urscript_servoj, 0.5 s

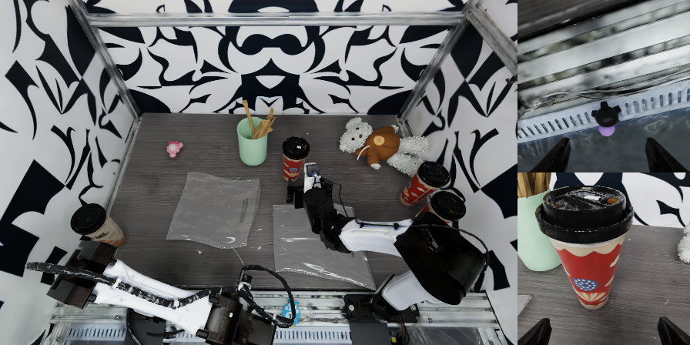R joints 42 91 32 36 33 12, 356 -104 114, 94 11 -34, 12 -99 3, 88. L joints -105 78 50 -61 -1 -88, -52 103 70, 2 -1 -100, -28 -96 0, 61. Camera -87 41 854, 54 0 -84, 1 -100 0
servoj([0.7395, 1.5868, 0.5538, 0.6224, 0.5836, 0.2030]) # right
rq_move(2) # right
servoj([-1.8342, 1.3577, 0.8764, -1.0713, -0.0180, -1.5443]) # left
rq_move(80) # left

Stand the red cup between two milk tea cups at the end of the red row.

servoj([0.7532, 1.6073, 0.5701, 0.6378, 0.5516, 0.2054]) # right
rq_move(0) # right
servoj([-1.8466, 1.3654, 0.8930, -1.0908, 0.0124, -1.5571]) # left
rq_move(83) # left
